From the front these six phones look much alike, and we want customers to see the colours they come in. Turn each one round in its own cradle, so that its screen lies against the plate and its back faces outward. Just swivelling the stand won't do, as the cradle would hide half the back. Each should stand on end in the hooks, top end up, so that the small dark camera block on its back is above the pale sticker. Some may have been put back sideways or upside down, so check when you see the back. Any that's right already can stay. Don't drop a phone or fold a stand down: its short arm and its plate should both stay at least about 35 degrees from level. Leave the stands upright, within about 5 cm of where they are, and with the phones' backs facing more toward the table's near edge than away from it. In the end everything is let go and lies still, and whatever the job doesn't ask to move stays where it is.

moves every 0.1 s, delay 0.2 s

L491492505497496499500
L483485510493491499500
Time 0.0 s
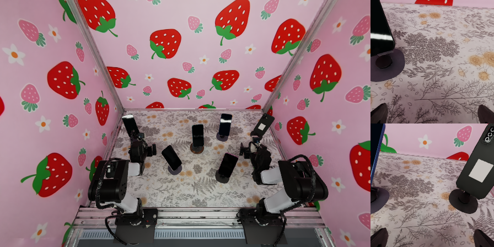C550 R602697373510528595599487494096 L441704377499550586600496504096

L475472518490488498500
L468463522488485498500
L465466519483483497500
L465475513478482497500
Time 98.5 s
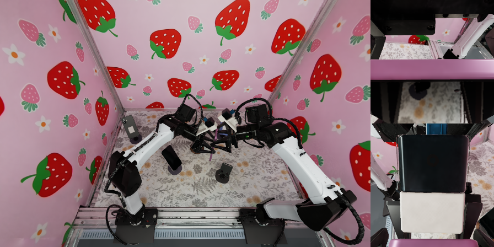C550 R531632341409541510523529593095 L535644337588534467475472407071

R500497502
R500498501
R500498501
hold
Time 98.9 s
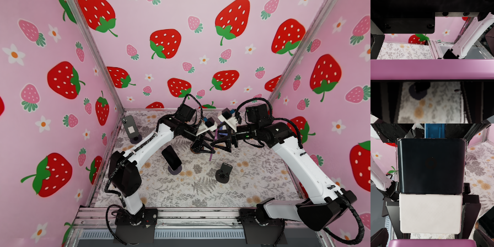C550 R531632341409541510524528593095 L535644337588534467475472407071

R500499501500500501465
R500500501500500501465
R500500500500500501480
R500500499500500501490
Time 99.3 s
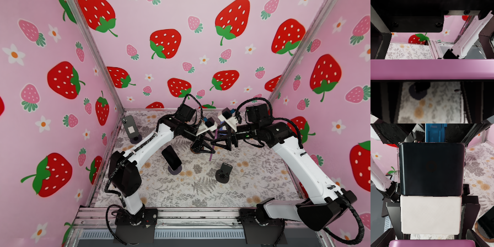C550 R531632342410541511524528593071 L535643336588534466475473407071

R500500499500500501490
R500500499500500501490
hold
hold
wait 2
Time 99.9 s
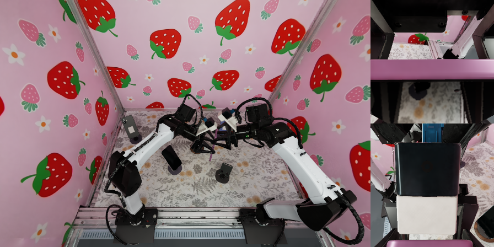C550 R531632342409541511524528593071 L534644336588534466475472407071

hold
hold
hold
hold
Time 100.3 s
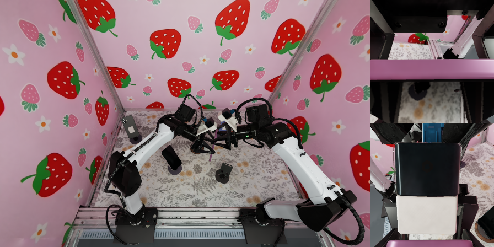C550 R531632342409540511524528593071 L534644336588534466475472407071

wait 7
L501499501500500499525
L501499500500500499525
L500501499500501500517
L498505496
L497505495498501502500
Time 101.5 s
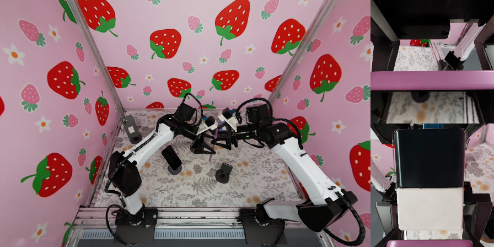C550 R531631342409540512524528593071 L535642338589533468476475406094

L497506495497501502500
L495506496497501502500
L494505497498501502500
L492502499
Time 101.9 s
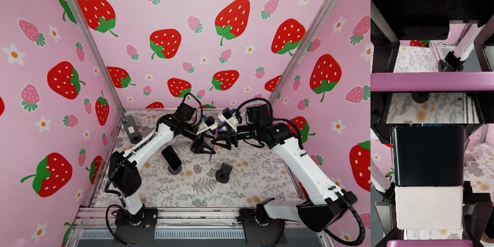C550 R531631342409540512524528593071 L535642337588533467475474407094

L491500501
R502504500499504498490 L490498502
R505507501499509497490 L489496502
R509512500497516495490 L488496502
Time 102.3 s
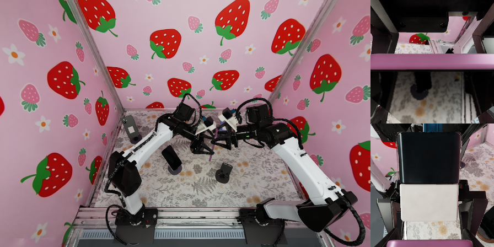C550 R531632342409540512524528593071 L533643338588534467476473407094

R511513500497521494490 L487496503498501500500
R512514502496525493490 L485496503
R513515505496527493490 L483496503497502500500
R515517509495529492490 L479495503498501500500
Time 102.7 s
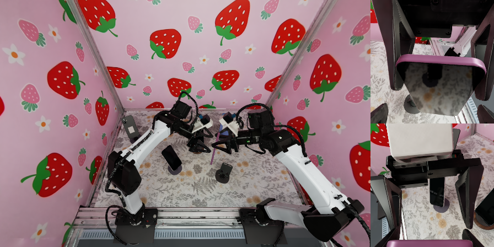C550 R534636338415547523539530587071 L529641339588535468476474406094

R517518510495531492490 L476494502498500500500
R518518511496531492490 L467497499500496501500
R519518509496531491490 L460499496501493501500
R516512511498525494490 L468499493501494501500
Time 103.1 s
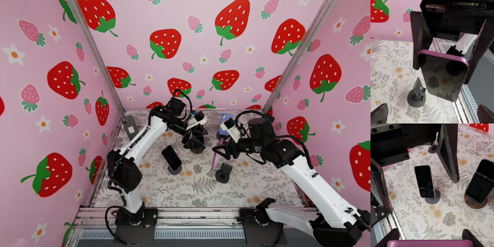C550 R538643337426556538561530573071 L522639343589535470479474406094

R516511510498524494490 L465494491505492500500
R517513509497523494490 L463493493507490500500
R517513506497523493490 L459496495508487501500
R517514505497523493490 L456495498508485501500
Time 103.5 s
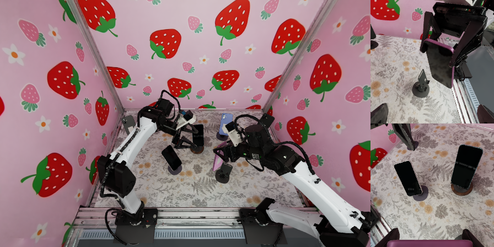C550 R541647337439562549576528559071 L511639342591536479487476404094

R518514506498523493490 L456497496508485502500
R519514506498523492490 L456499496506485502500
R517509507499519494490 L469502496504490503500
R516508508500519494490 L469502495503490503500
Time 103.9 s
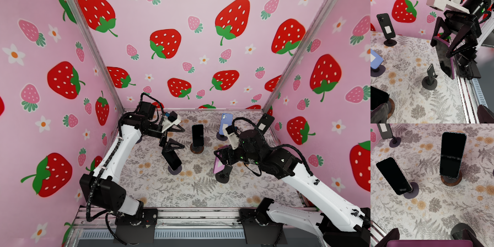C550 R543652335452569555586525544071 L496635342594535498504485401094

R515509508500520494490 L466503495503489502500
R514510507500521493490 L457502493504486502500
R516510507499525492490 L455499492505485501500
R519508508500528492490 L457498491506487501500
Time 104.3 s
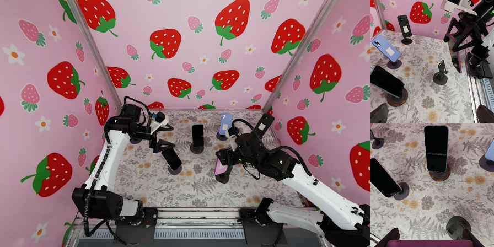C550 R546654335463572559592522532071 L484634343592536514518490402094

R518502508502524494490 L471500491503492500500
R520500508503526494490 L480501491502495499500
R521501508503528493490 L486499492502497499500
R521506506501530491490 L492498492
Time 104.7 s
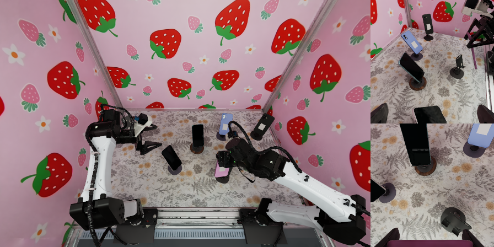C550 R549659334479577561598517513071 L471633344588536529532498405094

R523510505500531490490 L497498493
R525509504501530490490 L502497492
R525506503502528491490 L503497493
R523503503503524491490 L503496493
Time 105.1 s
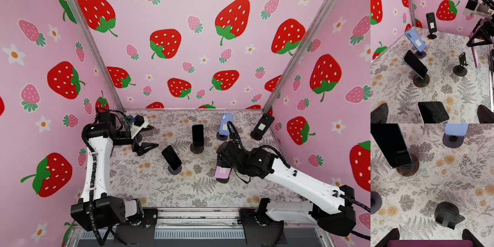C550 R551664333499581559599510489071 L469633343588537531534500406094

R519498504504518492490 L503496494
R517496505505515492490 L502497495
R517496505505513492490 L501498497
R516498504504513491490 L500500498
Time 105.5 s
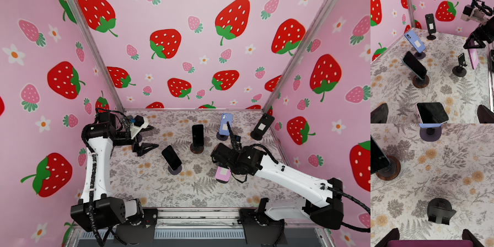C550 R554668333511583555596506471071 L469632342588535531533500406094

R515498504504512491490
R514497505504511491490
R514497505505510491490
R514494505505507491490
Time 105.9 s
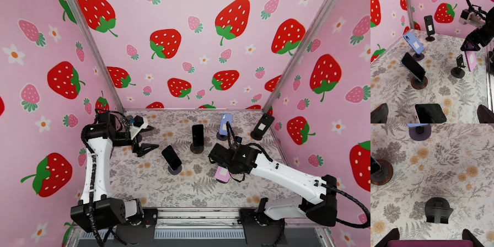C550 R555670333518583552592505461071 L469632341589535531533499406094

R513493505505505491490
R512491505505503491490
R512491506505502491490
R512492506505502491490
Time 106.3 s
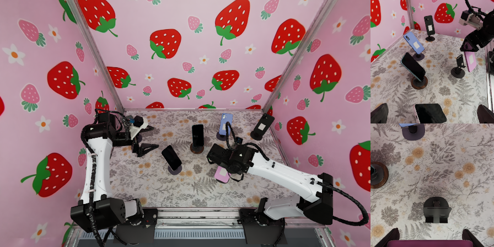C550 R556670332520584551590505457071 L469632342589535531533499406094

R511492506505501491490
R510493505505501492490
R508494504505501493490
R506495503504500495490
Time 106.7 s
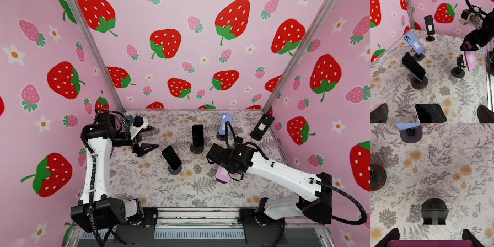C550 R557669333524582552590502456071 L469632342589535531533499406094

R504497503502500497490
R502498502
hold
hold
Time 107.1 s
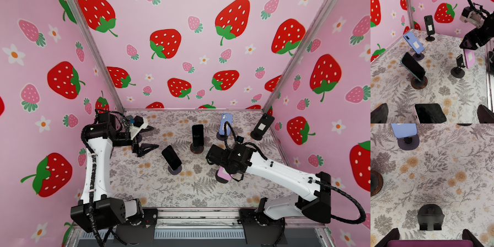C550 R558668334528579555590499456071 L469632341589535531533499406094

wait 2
R502505505501499501490
R505509510
R508512516503498502490
R511512518504498502490
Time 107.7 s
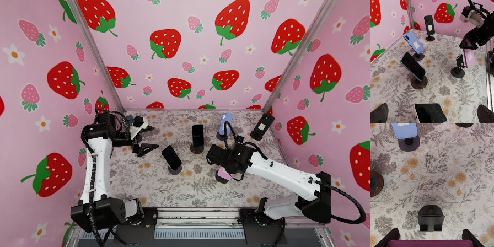C550 R559669335527579555590499456071 L469632341589535531533499406094

R508511518504497503490
R505510518504497504490
R502513515503497503490
R500515512502497504490
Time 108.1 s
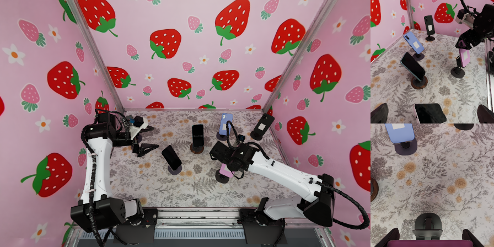C550 R563673339528578556590499456071 L469632341589535531533499406094

R498511507501498504490
R497511504501498504490
R496510502501498504490
R497513501500499504490
